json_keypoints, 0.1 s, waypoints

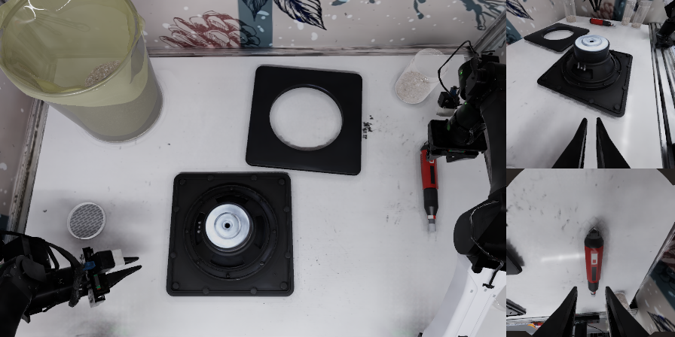R 423 -395 88, -16 -2 -99, -9 -100 3, 41. L 190 251 96, 31 -80 -51, -93 -38 2, 14. Camera 147 2 848, 31 1 -95, 0 -100 -1
{"right": {"points": [442.7, -392.8, 206.0, 425.8, -364.5, 86.7, 420.1, -424.9, 88.6]}, "left": {"points": [152.9, 346.8, 157.7, 174.6, 244.6, 96.3, 206.3, 257.5, 95.6]}}

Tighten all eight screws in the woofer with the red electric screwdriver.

{"right": {"points": [446.5, -391.7, 203.2, 429.4, -368.0, 83.0, 423.5, -427.9, 87.2]}, "left": {"points": [152.3, 346.3, 157.2, 175.0, 244.4, 95.8, 206.2, 257.4, 95.1]}}
